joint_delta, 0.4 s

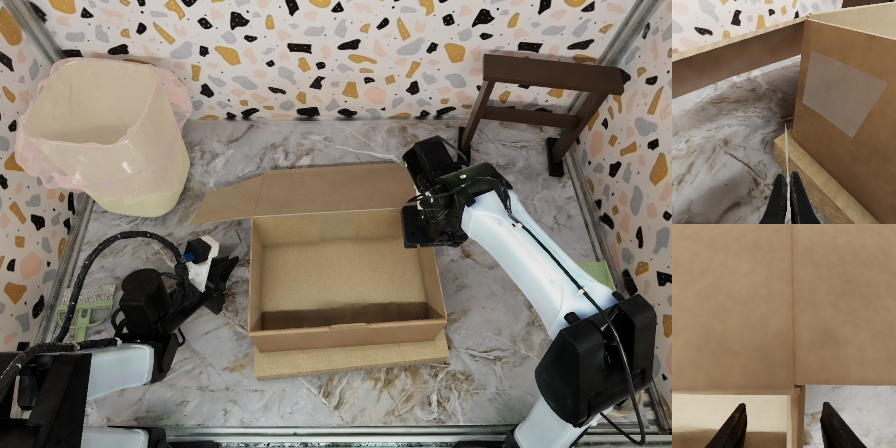R joints 24 105 92 -65 3 19, 364 -160 138, 23 3 -97, 7 -100 -1, 49. L joints -2 88 15 51 32 11, 338 201 87, 77 -56 -29, -58 -81 2, 2. Camera -4 -1 850, 48 0 -87, 0 -100 0

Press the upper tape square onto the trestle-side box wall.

R497493491514516498501 L498500497517489495498
